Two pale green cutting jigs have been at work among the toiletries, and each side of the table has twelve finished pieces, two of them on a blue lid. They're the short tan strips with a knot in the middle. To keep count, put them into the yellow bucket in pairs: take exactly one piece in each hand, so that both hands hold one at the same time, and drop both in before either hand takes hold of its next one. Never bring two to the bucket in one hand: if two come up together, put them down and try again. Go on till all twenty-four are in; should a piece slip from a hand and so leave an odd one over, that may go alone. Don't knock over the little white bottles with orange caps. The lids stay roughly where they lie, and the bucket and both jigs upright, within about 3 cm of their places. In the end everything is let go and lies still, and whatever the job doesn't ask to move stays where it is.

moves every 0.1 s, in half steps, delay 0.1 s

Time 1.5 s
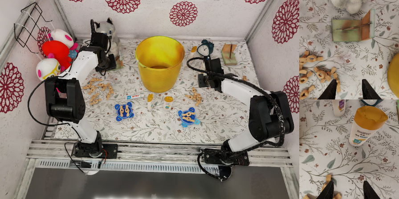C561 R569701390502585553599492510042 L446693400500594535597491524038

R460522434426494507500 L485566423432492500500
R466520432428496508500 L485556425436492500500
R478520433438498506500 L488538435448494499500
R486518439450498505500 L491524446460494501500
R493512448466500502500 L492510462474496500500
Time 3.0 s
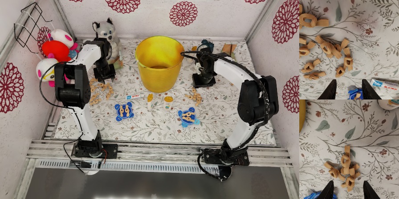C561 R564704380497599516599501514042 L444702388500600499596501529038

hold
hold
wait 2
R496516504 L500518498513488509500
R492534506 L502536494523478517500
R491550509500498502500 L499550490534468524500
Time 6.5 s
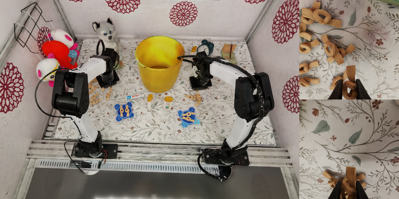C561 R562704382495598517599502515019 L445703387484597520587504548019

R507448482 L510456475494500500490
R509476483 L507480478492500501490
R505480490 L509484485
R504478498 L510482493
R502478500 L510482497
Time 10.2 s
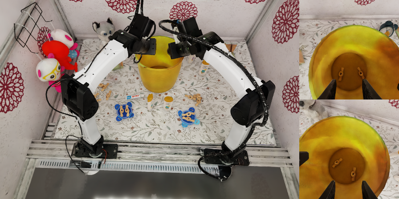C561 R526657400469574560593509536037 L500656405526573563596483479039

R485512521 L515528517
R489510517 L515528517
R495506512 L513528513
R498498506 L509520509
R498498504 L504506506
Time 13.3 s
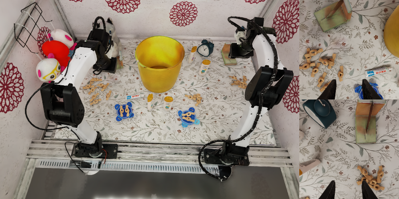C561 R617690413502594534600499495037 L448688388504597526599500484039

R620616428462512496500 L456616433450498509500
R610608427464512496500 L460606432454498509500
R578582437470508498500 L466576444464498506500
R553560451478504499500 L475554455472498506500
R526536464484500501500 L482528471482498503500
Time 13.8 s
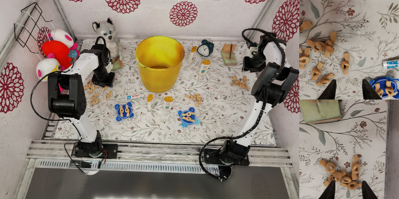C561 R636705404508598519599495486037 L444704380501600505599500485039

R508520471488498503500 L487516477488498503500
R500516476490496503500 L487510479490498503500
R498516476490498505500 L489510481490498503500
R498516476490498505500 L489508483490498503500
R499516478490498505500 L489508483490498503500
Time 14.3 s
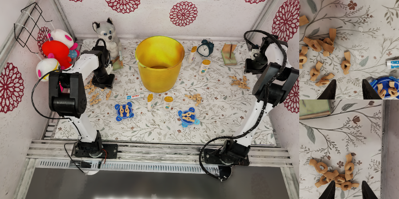C561 R638705404508598519599494486037 L443705380501600504599500484039

R497516478490498505500 L491508483490498503500
R495514482492498504500 L493506484492498502500
R495512486494500504500 L497504486494500502500
R499506490 L498502492
R502502496 L500500496
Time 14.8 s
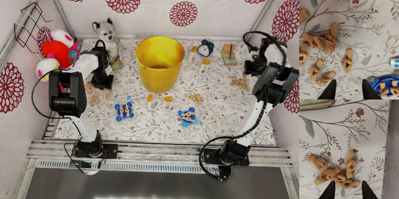C561 R637707401507599514599495488037 L442706378500600500599500485039

hold
hold
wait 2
R504520502500500498500 L498522502
R508540503 L496546502
R508552507 L496558502
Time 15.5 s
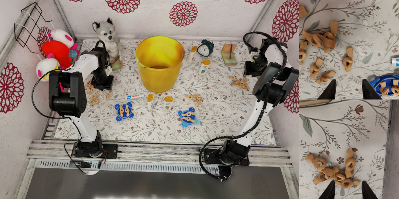C561 R637710400506599513599496487037 L442708376499600498599500485039

R511552513 L497556510
R511540517506498496500 L499542520508500499500
R513530519508498496500 L500534524510500499500
R511524519508498496500 L499528522510500499500
R511522519506500496500 L499528518508500499500
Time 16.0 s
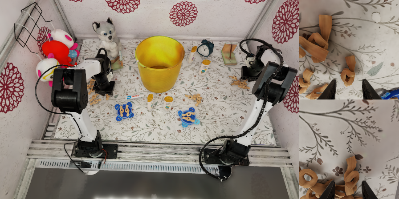C561 R637720401506599513599496488037 L441718376499600497599500485039

R509516513504500496500 L499518516506500500500
R507508512 L499510514506500500500
R507504510 L499502514506500500500
R505504510 L499500512
R505504510 L499500510
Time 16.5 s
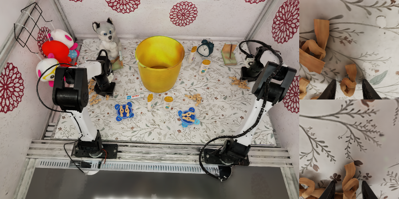C561 R638721401506599513599496488037 L441720377499600498599500485039

R505504510 L499500510
R505504510504500498475 L501500508504500500472
R505504510504500498475 L500500504502500498472
R505502510504500496486 L500500502502500500485
R504502508502500496494 L500500500500500498493
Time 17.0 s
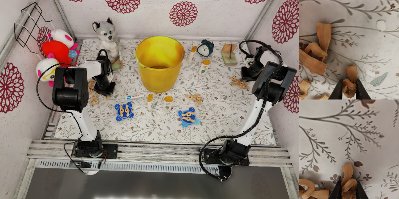C561 R638721402506599513599496488019 L441720378499600499599501485019

R504502508502500496494 L502500500500500500493
R506502508502500496494 L502500500500500500493
R504484504502500496504 L502480500
R504464500 L502460500
R502428494 L502424502
R499392488 L502388504
R493366486 L502370506
R489350481 L502372498
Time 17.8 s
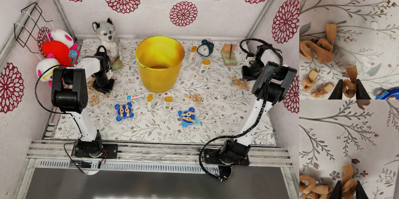C561 R639716402507599512599494488019 L441709380499600501599501485019

R487376481 L501414486
R487408481 L503452480494500498490
R487440481 L503476480494500498490
R489454483 L503480488
R491454489 L502480494
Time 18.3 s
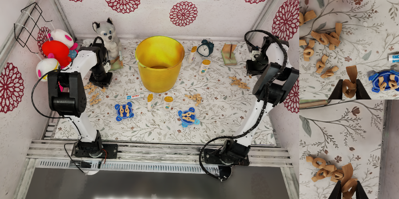C561 R638706400507599512599494488019 L441701378499600498599501485019

R494452492 L502478498
R494454494506500500500 L502480500
R496460498508500499500 L502482504
R498476500 L502488504
R498496500 L502496502
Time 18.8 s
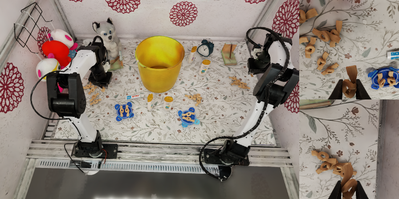C561 R637698399509598515599493488019 L441698378499600499599501485019

R498510500
R498512502
R498512502
R498512502
R500512502
R500512502
R500512502
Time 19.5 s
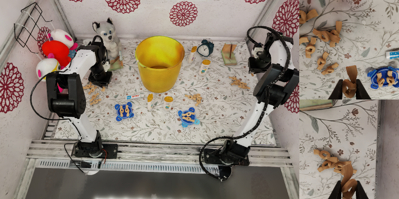C561 R637698399508599515599494488019 L441698378499600499599501485019

R500512500
R500512500
R500510500
R500508500
R500506500
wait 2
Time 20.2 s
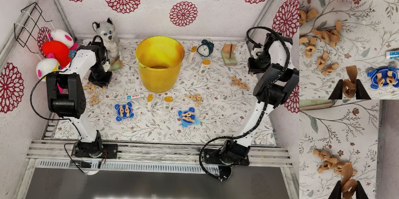C561 R637700400508599515599494488019 L441698378499600499599501485019

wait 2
R479482509504496502500 L509482509508502498490
R455464519508492503500 L519464519514504495490
R420430533518486507500 L536430536527506490490
R383396547527480508500 L551400551539508486490
R359364553537478510500 L562386554545508483490
R353338549543478509500 L563384550543508481490
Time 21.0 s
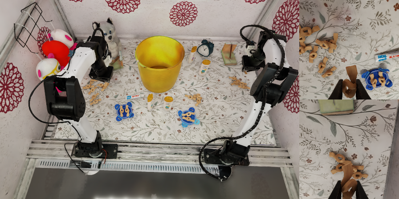C561 R623695406502598521600499498019 L447686384505599516598498481019

R354332539545480509500 L565390548541508481490
R356340533543482511500 L567392550541508481490
R353354525539482514500 L573392550541508481490
R351362519537482514500 L577388551543508479490
R346366512537482514500 L581386553545510479490
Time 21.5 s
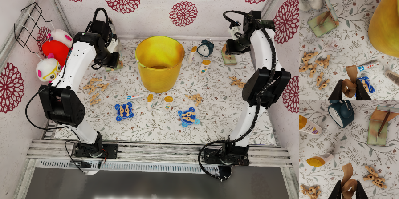C561 R594672415491590542599503514019 L460666392517591538596494472019

R344366506537482514500 L583386553545510479490
R342368500539482512500 L591392552545512481490
R340370500541480511500 L597396552543512481490
R337384492539480512500 L610422553539516484490
R337394492537482510500 L618446559533516488490
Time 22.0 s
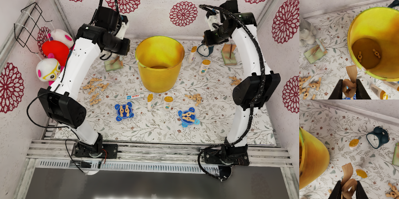C561 R560657416477582552594506533019 L478646398532576557591492460019

R339424486531482508500 L618500559522518497490
R341448486526480506500 L616536555514518501490
R363496487514482503500 L591562548506514506490
R383530491504486500500 L573570542502512508490
R424544503500492498500 L548558535502508508490
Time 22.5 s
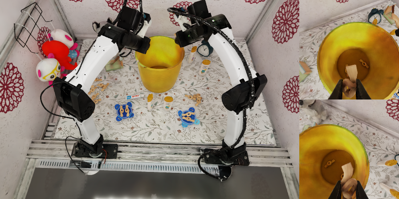C561 R528653410465577553586504551019 L499653403539574554585494448019

R452544507498496498500 L534548530504506508490
R479522509500500500522 L522532525504504506518
R487498509506502502522 L515524521504504504518
R489488509508502501515 L511520519504502504513
R491486509508502501500 L511516519
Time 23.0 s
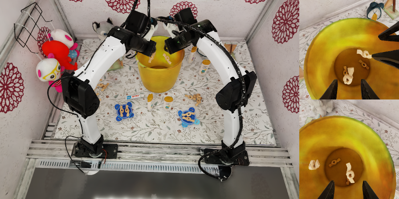C561 R523661410465580549585505553040 L502658404539576552583495445035

R490486507506502502500 L511516517
R492486506506504502500 L511516517
R492486506506504502500 L511516517
R492482506506502504500 L509514515
R492482504506502504500 L505510510
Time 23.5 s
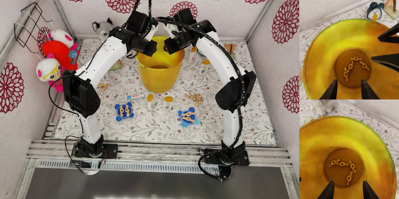C561 R522662410466580549585504553040 L503659406538575553583497445035

R494484506506502504500 L500504506
R496488504
R498492502
R500492500
R500494500
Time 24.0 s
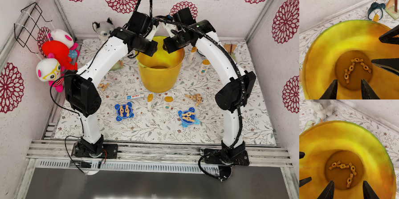C561 R521660411465579551585504552040 L503659407538575554583498445035

R500496498
R502496498
R502496498
R502496498
R502496498
R502496498
R502496498
R502496498
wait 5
R515482487504496498500 L480482503506502504500
R531468476506492498500 L460464508512504507500
R563450452510484495500 L419442519519510517500
R586438434514476493500 L379418528528514524500
R608452425515468489500 L351418527526520534500
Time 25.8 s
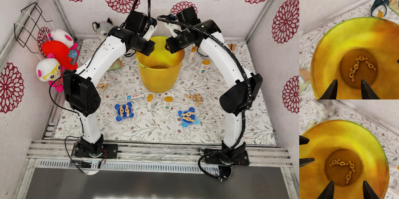C561 R531652403463576553582500557040 L491658412532576557581509443035

R609472423515464485500 L343428520524528539500
R595520422509458481500 L352470505511534543500
R580552427505456480500 L357512495499538546500
R566588434501456480500 L371548484487540545500
R556602440501456480500 L381570481479542541500
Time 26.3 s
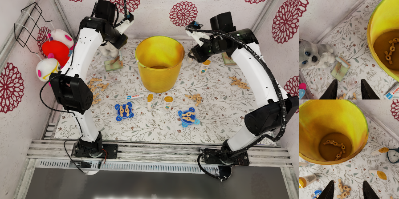C561 R552657386462579548569489571040 L459657416518581555567531433035

R545614447499458480500 L392598479468542538500
R535616454499460482500 L398622474460542537500
R524624460497462482500 L406634466456540531500
R518628465495466484500 L407634458456538529500
R510632469493470484500 L409630454455538525500
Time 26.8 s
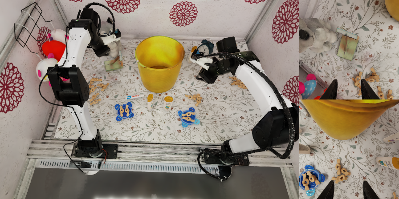C561 R559681375464587535552487585040 L438681413508595531545524414035

R506634472491472485500 L409628452453536523500
R502626476491476485500 L417620449455534519500
R499624480489478485500 L425614447457532517500
R497604486491484487500 L447584451465526510500
R495582488491486491500 L463556460474520508500
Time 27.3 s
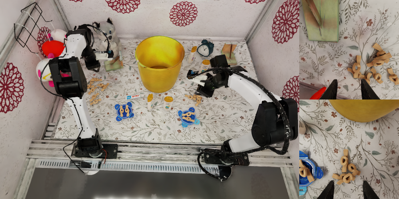C561 R560701371468591526541488590040 L424702408501600507529507405035

R498550494496490494500 L480528471482512503500
R498532494496494496500 L490510475488508501500
R499528490494494496500 L495506478490504501500
R499530484490496497500 L497504480490502499500
R501530482490496497500 L497504480490500499500
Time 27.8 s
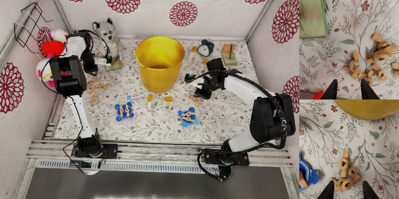C561 R559703372469591528539485591040 L422705407499600504523504403035

R501530482488496497500 L497504480490500499500
R501528484490496497500 L497502482492498499500
R501518488492498499500 L499502488
R501508490 L500500494
R500502494
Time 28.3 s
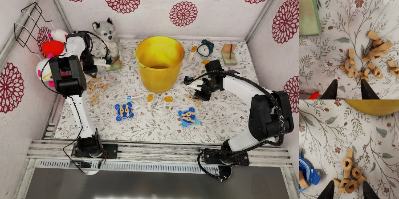C561 R560707371470592524537488592040 L421705404500600500524500403035

R500502496
hold
hold
hold
hold
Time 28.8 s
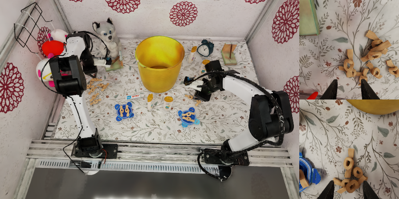C561 R560707370470593523537489592040 L421705404500600499524499403035

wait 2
R490522507 L500520504
R481546513502498500500 L498542504
R477556515 L500556504
R479548521 L500560502
R484530529508502501500 L498550506
